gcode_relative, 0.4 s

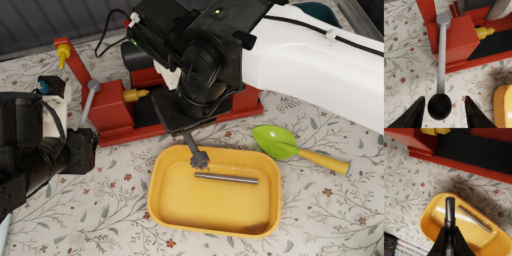R 315 -16 183, 19 26 -95, 23 -95 -21, 12. L 349 171 150, 62 -17 -77, -27 -96 0, 54. Camera 61 -12 625, 48 -4 -88, -22 -97 -8

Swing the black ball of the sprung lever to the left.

T1 G91 G1 X0.9 Y-3.2 Z-0.8 A-7.3 B-2.2 C14.4 S0.0
T2 G91 G1 X0.0 Y-0.1 Z0.0 A-0.2 B0.3 C-0.1 S38.2
